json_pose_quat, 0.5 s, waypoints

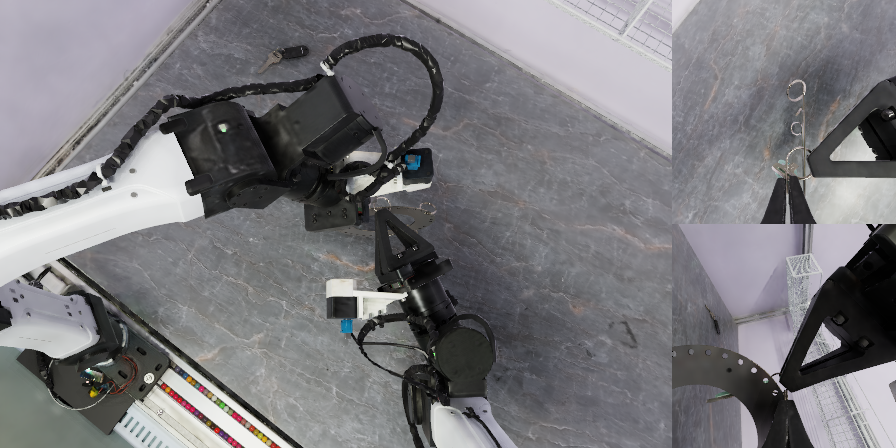R 347 60 169, 48 87 15, 9 -22 97, 2. L 354 95 187, 40 -36 -85, -78 -62 -10, 2. Camera 169 7 769, 22 16 -96, 58 -81 0
{"right": {"position": [0.347, 0.060, 0.169], "rotation": [0.118, 0.220, 0.612, 0.750], "gripper": 0.002}, "left": {"position": [0.354, 0.095, 0.187], "rotation": [0.073, 0.860, -0.428, 0.268], "gripper": 0.002}}

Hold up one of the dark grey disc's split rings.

{"right": {"position": [0.346, 0.060, 0.170], "rotation": [0.119, 0.221, 0.612, 0.750], "gripper": 0.000}, "left": {"position": [0.353, 0.091, 0.192], "rotation": [0.075, 0.859, -0.430, 0.267], "gripper": 0.000}}
